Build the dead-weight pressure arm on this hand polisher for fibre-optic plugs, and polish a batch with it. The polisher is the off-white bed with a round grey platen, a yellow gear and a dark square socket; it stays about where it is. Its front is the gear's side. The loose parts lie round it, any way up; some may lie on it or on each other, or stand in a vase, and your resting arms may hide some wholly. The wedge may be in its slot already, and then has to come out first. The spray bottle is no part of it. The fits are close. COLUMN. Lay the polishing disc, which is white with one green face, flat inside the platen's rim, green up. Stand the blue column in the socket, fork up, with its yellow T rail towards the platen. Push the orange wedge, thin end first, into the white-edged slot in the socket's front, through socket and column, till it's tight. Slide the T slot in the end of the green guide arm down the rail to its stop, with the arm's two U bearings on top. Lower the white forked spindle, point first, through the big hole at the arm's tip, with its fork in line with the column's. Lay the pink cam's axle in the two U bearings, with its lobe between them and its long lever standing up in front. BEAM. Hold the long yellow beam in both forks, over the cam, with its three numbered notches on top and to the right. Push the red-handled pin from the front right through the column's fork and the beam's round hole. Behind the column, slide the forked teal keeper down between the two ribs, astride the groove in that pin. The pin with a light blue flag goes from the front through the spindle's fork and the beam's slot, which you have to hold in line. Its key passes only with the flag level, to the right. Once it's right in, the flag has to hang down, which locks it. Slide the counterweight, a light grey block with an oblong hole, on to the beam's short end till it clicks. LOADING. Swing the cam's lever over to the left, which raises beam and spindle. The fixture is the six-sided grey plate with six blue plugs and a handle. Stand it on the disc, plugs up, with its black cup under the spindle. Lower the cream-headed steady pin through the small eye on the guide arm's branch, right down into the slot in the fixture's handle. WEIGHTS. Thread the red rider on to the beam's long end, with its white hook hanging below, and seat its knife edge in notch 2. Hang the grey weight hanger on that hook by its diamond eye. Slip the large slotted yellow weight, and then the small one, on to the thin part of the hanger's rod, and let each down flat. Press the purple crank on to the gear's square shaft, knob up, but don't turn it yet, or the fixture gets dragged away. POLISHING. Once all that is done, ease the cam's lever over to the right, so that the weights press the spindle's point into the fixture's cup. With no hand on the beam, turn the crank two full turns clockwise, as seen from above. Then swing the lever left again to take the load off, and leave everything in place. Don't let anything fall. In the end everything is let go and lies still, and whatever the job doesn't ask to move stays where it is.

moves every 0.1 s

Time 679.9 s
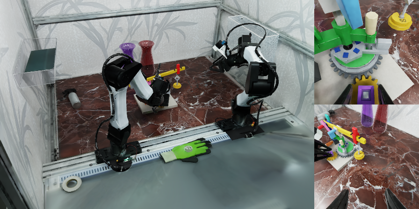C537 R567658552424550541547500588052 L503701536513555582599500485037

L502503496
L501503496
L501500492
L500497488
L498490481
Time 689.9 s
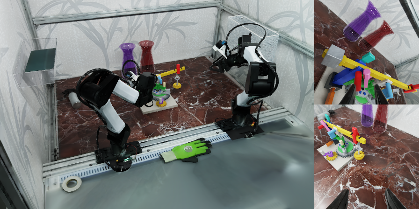C537 R567658552424550541547500588052 L479671533486521597566429525027

hold
hold
hold
hold
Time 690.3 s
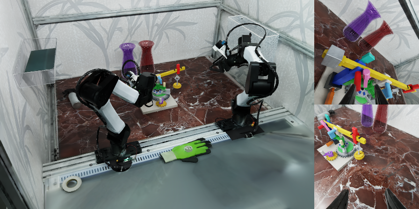C537 R567658552424550541547500588052 L479671533486521597565428525027

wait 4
L500501506500500501494
L499503513499500501495
L500502513
L500500516
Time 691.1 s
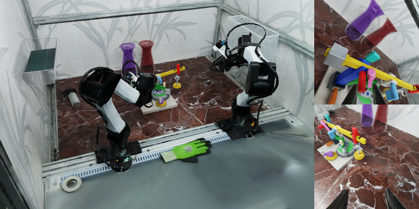C537 R567658552424550541547500588052 L479674534486524596566430527023

L502493517502501501500
L502491519
L503491517
L503491515
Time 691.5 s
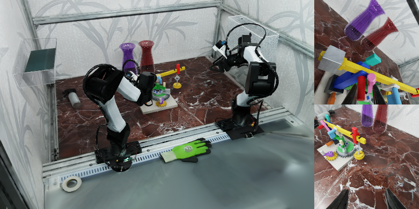C537 R567658552424550541547500588052 L479674537486524596567431527023

L502491514502501501500
L501492514
L501492515
L501493514
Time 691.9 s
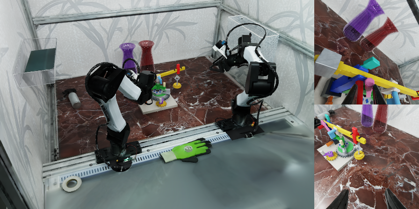C537 R567658552424550541547500588052 L479674540486524596567431527023

L502493512
L502493509
L502494508
L501494508
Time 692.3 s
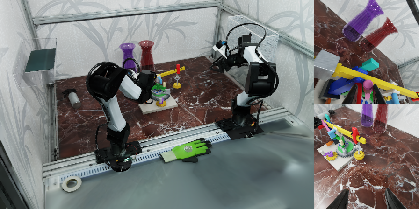C537 R567658552424550541547500588052 L479674541486524596567431527023

L501494508
L501495506
L501496503
L501498501
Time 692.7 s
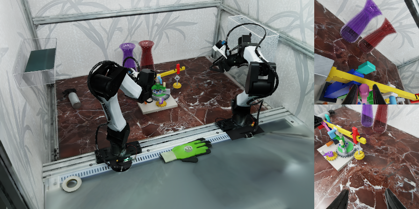C537 R567658552424550541547500588052 L479673542487523596567431526023

hold
hold
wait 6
L499500500500499501495
L499500500500499501495
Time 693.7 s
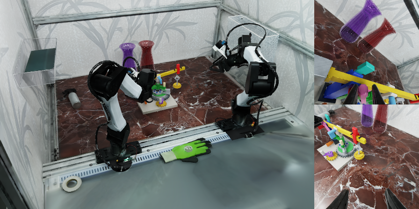C537 R567658552424550541547500588052 L479673542487523597568431525020

L499500500500499501494
L500500500500500500494
L500499500500500500494
L501499500500500500495
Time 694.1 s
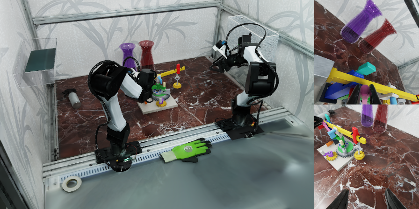C537 R567658552424550541547500588052 L479673542486523596568431526014

L501499500500500500495
L500499500500500500495
L500499500500500500507
hold
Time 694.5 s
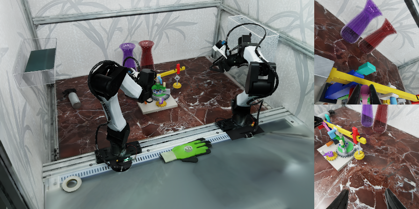C537 R567658552424550541547500588052 L479673542486523596568431526014

hold
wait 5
L503497500498500506500
L507495501496500512500
L508494502494500516500
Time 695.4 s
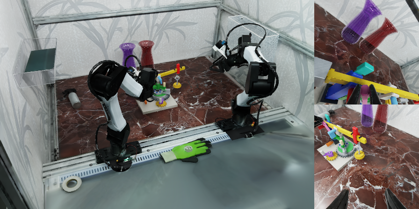C537 R567658552424550541547500588052 L480672543484524596572437528014

L508494502493500518500
L508495503493500518500
L508495503494500518500
L508495503494499518500
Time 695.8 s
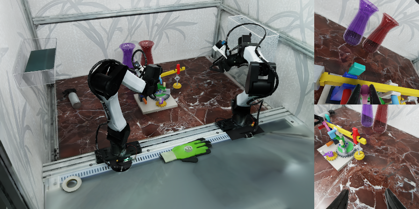C537 R567658552424550541547500588052 L482671544480528594582453532014

L508496503494499518500
L508496503494499518500
L508497503494499518500
L508497504494499518500
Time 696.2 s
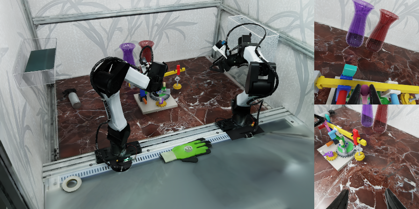C537 R567658552424550541547500588052 L485669545474530592590472534014

L508497504494499518500
L508498504494499518500
L508498504494499517500
L508499503494499517500
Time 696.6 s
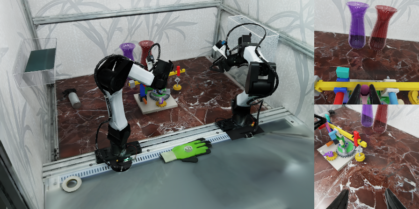C537 R567658552424550541547500588052 L488669546469532590593492535014

L508499503494499517500
L508500503495498518500
L508500503495498518500
L508501503495498518500
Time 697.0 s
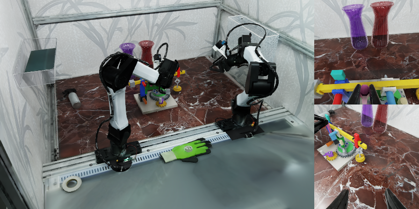C537 R567658552424550541547500588052 L491669547463531588593512535014

L508501503494498517500
L508501503494498517500
L508502503494499518500
L508502503495499518500
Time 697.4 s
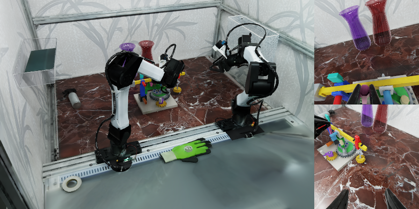C537 R567658552424550541547500588052 L494670548458531585589531533014

L508503503495499518500
L507503503495498518500
L507503503495498518500
L507504502495498517500
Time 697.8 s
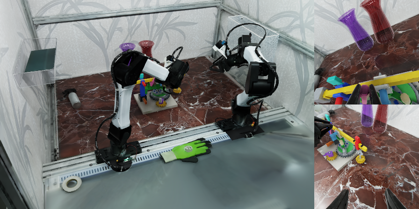C537 R567658552424550541547500588052 L496671549453528584583547531014

L507504502495498517500
L505504501497499513500
L504504501497499513500
L505505501497499514500
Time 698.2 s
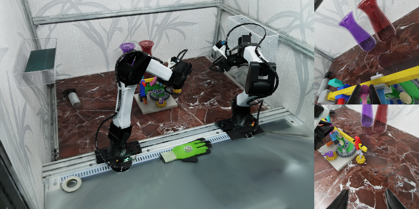C537 R567658552424550541547500588052 L498671550449525582574561528014

L504506501497498513500
L502506500498498509500
L501504500499499505500
L500503499
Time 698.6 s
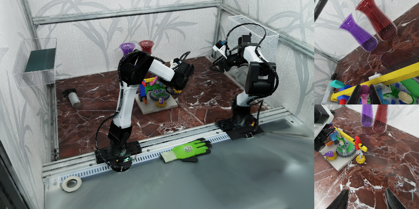C537 R567658552424550541547500588052 L499672550447523582569567526014

L500503499
L500504499
L499504499
L499504499
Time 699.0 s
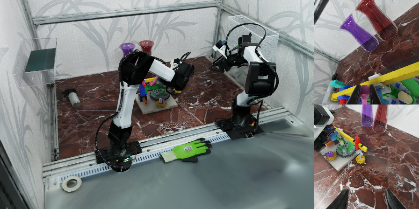C537 R567658552424550541547500588052 L499672550446522581568568527014

L499502499
L499502499
L499502499
L499502500
L499502500
L499502500
L499502500
L499502500
L499502500
L499502500
hold
L500502499
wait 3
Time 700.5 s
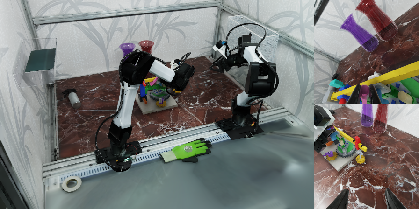C537 R567658552424550541547500588052 L499673550446521581568568527014

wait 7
L500498500
L500497500
L500497500501500500514
L500497500501500500508
L500497500
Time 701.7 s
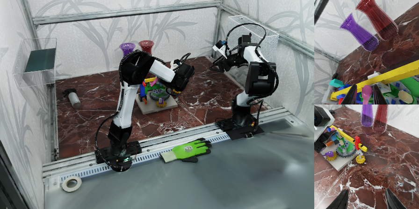C537 R567658552424550541547500588052 L499673550446521581568568527024

L500496501
L501495501
L501496501
L500496500
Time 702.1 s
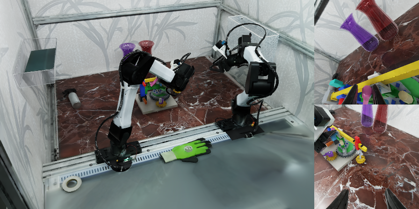C537 R567658552424550541547500588052 L499673550446521581568568527022

L503495497
L504494494
L506493491
L507491489
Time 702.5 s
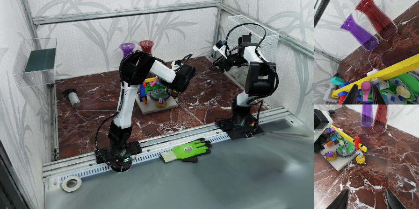C537 R567658552424550541547500588052 L500673548446521582567570526022

L507488490
L506487490
L508488483501499496500
L510489476501500494500
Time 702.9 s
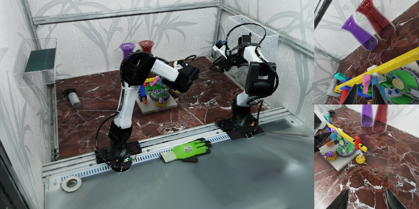C537 R567658552424550541547500588052 L503671545447521582568568526022

L509498470503502488500
L503508467503503482500
L496514467503504477512
L495517469503505473512
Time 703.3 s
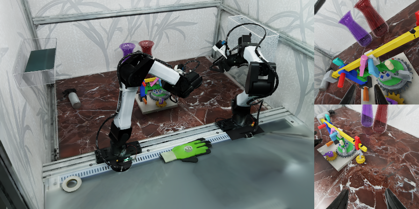C537 R567658552424550541547500588052 L505673536452524584575561525027

L499519472503506470507
L503521474503507469500
L504522476502507468500
L505521477502507468500
